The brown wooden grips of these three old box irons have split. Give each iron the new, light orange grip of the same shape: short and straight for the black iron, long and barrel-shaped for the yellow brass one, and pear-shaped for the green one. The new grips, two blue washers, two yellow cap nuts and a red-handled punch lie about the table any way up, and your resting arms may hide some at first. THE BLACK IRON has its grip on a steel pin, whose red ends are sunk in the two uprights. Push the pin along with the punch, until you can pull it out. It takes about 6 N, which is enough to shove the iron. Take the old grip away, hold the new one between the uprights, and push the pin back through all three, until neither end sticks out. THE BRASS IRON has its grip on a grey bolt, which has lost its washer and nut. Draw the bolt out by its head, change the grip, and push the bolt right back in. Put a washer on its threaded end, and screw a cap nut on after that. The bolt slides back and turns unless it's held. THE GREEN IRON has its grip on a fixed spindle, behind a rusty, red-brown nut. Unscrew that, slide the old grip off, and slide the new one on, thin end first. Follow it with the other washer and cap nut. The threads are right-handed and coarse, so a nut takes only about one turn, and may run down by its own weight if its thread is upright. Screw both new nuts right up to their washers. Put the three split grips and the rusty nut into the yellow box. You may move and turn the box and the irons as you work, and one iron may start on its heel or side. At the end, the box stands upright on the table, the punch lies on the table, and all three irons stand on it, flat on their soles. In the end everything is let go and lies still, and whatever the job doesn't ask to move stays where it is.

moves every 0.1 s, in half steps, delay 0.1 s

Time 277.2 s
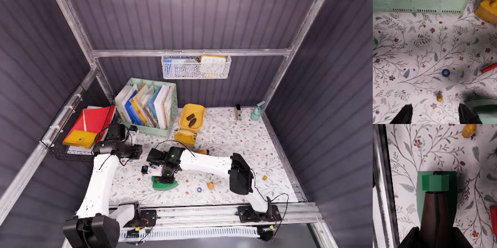C551 R473691313476597499501501600033 L438670342509588546599499483051

R484394505506502523490
R495394511505506525490
R508388515506512523490
R540376514504518520490
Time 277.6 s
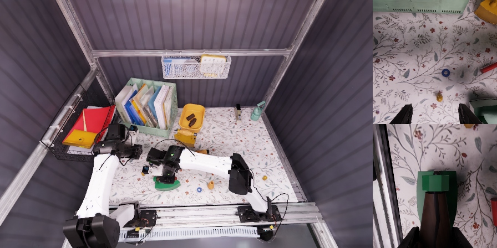C551 R475690313479598498502502600033 L438670342509588546599499483051

R570364511505524518490
R603346513505532516490
R620336518506538514490
R625336521508546515490
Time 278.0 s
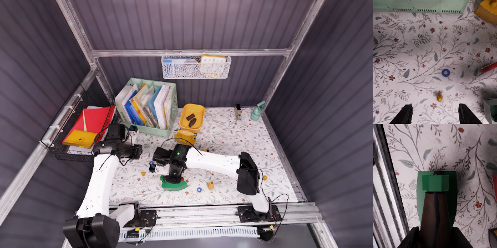C551 R486686312484599498512503599033 L438670342509588546599499483051

R630348521509550513490
R634366520508558509490
R641382518507562504490
R644398523508572502490
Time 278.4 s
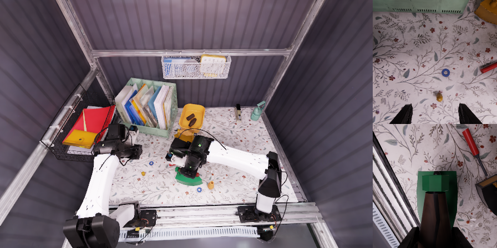C551 R506673315487599504536501593033 L438670342509588546599499483051

R647410526508580502490
R646426534511590503490
R645438538516598503490
R640456543520602504490
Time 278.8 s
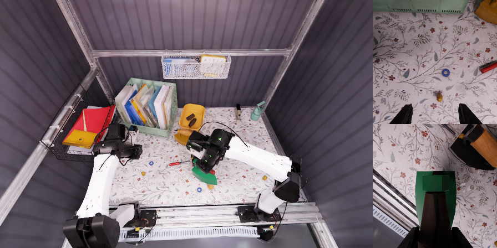C551 R526668319494600507569499572033 L438670342509588546599499483051

R635466545522602504490
R628478545524602505490
R623484550527604506490
R620490551533604508490
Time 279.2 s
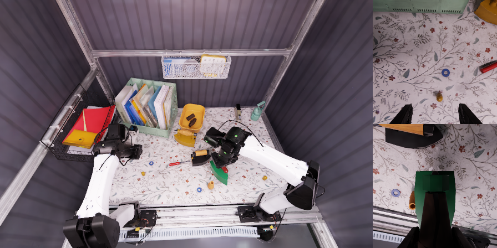C551 R546670324504599511595493529033 L438670342509588546599499483051

R618496553538602507490
R618502551540600506490
R618506551543600505490
R610508544541590502490
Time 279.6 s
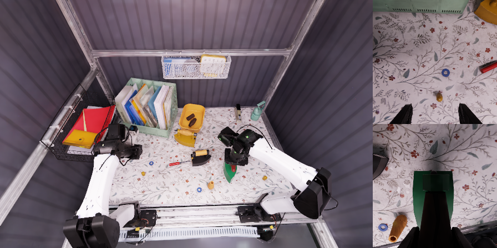C551 R564679328512598513597491477033 L438670342509588546599499483051

R602508537542582500490
R581500529537562497490
R566492524533548495490
R545476524531530495490
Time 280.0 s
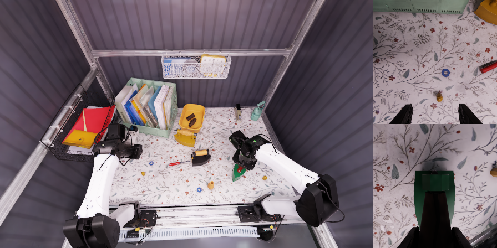C551 R577688328518597513581493441033 L438670342509588546599499483051

R534464525529520494490
R526454525527512494490
R524452524525508493490
R525454522521506492490
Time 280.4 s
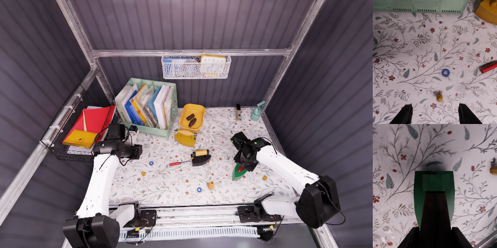C551 R579690329519597515576495435033 L438670342509588546599499483051

R526454518521506492490
R526454518519506491490
R524456518519504491490
R518466516514504490490
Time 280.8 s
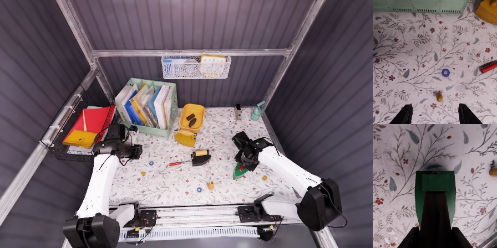C551 R580689329519596518575498433033 L438670342509588546599499483051

R512474514511502493490
R507482512507502496490
R501490509
R498496506
